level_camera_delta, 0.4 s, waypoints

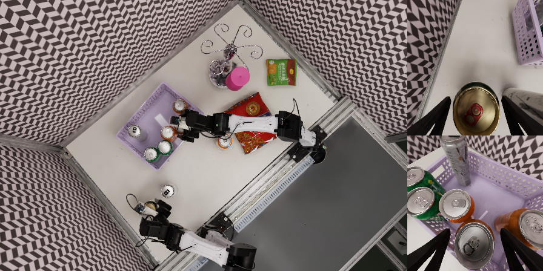R -99 1272 217, -71 70 7, 10 0 99, 84. L -225 1285 -139, -50 78 38, 60 0 80, 84. Camera 1382, 0 99 14, 100 0 0

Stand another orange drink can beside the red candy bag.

R501510499500500498501 L500500500500500500501
